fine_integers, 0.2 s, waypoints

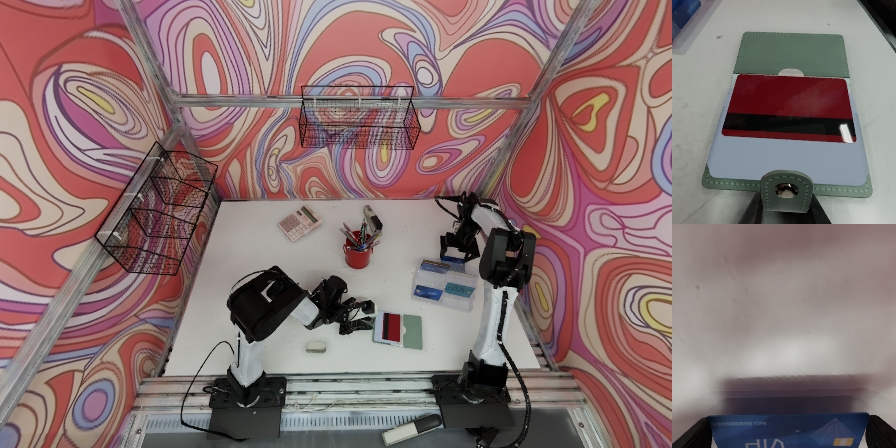R 419 -374 27, -12 3 -99, -25 -97 0, 84. L 184 -41 13, -10 -85 -51, -99 11 2, 21. Camera -124 74 888, 63 -1 -77, -2 -100 1
41917,-37435,2717,-30921,3912,1920,8430,18362,-4082,1291,14968,-16455,8297,2076

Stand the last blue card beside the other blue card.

42007,-37540,3286,-30988,3921,1699,8010,18368,-4092,1293,14990,-16430,8298,1388
